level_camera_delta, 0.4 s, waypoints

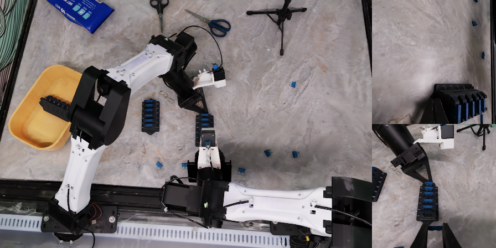R 39 746 178, 5 55 83, 100 -7 -2, 17. L 29 826 308, 57 69 -44, 8 -58 -81, 0. Camera 845, -3 95 31, 100 3 0

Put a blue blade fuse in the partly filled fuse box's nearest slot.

R490506521521500505485 L490520502503501508501
